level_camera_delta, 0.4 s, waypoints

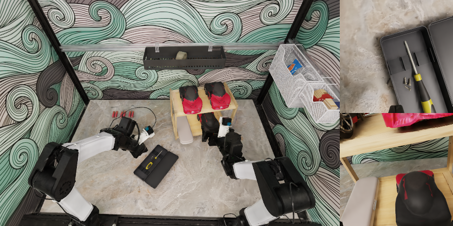R 183 707 521, -22 19 96, 96 22 18, 94. L -150 789 452, 46 86 22, 59 -11 -80, 0. Camera 859, -3 75 66, 100 4 0

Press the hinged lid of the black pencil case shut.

R444531451472492532501 L493511498492506499500
